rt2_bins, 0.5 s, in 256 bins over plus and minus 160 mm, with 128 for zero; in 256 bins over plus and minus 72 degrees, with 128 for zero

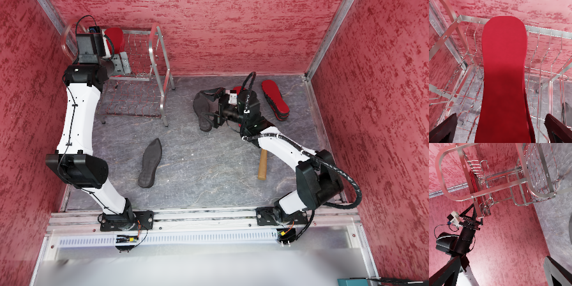R 362 -9 279, 48 87 -15, -28 -1 -96, 94. L 493 317 359, 81 14 -57, 17 -99 -1, 95. Camera -148 -24 955, 46 -2 -89, -4 -100 1

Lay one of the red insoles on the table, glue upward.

0 128 128 127 128 128 128 0 129 128 128 128 128 128 108
